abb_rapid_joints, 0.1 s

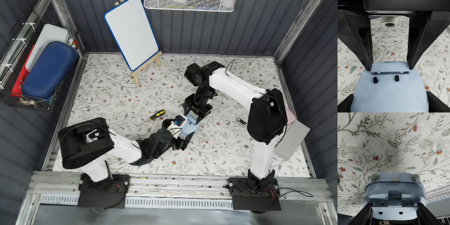R joints 35 113 96 -77 -18 77, 258 -52 120, -25 21 -94, -66 -75 1, 54. L joints -65 90 22 49 -23 -6, 218 -16 103, 71 -63 -32, -66 -75 0, 88. Camera -169 45 885, 51 0 -86, 3 -100 1
T_ROB_R: MoveAbsJ [35.3,113.0,95.9,-77.0,-17.8,76.6], vmax, fine, tool0;
T_ROB_R: g_MoveTo 54.3;
T_ROB_L: MoveAbsJ [-65.3,89.8,21.6,48.7,-22.8,-6.4], vmax, fine, tool0;
T_ROB_L: g_MoveTo 88.3;

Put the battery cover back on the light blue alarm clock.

T_ROB_R: MoveAbsJ [35.2,113.4,95.3,-75.8,-17.5,76.5], vmax, fine, tool0;
T_ROB_R: g_MoveTo 51.6;
T_ROB_L: g_MoveTo 47.5;
